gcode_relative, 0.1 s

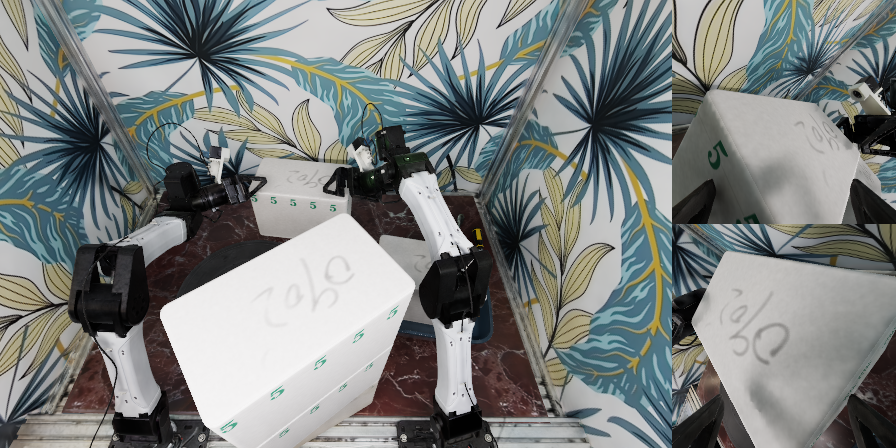R 503 -78 258, 34 68 -65, 39 -73 -56, 94. L 538 140 252, 53 -85 -8, -61 -44 65, 94. Camera -109 -55 877, 63 -1 -78, 0 -100 2

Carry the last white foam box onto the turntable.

T1 G91 G1 X-6.3 Y0.7 Z4.4 A-0.2 B0.3 C-0.3 S93.8
T2 G91 G1 X-7.7 Y3.5 Z5.4 A0.0 B-0.5 C-0.1 S93.8
